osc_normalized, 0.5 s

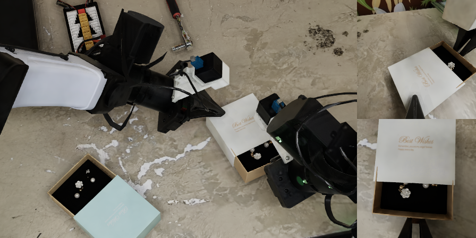R 145 -207 35, 42 17 -89, 33 -94 -2, 11. L 262 -135 49, -22 -85 -48, -97 25 -1, 0. Camera -120 4 725, 49 -10 -87, -20 -98 0

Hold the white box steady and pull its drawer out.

[0.002, 0.001, 0.003, 0.005, 0.004, 0.002, 0.81, -0.003, -0.001, 0.000, 0.001, 0.000, 0.010, 1.00]
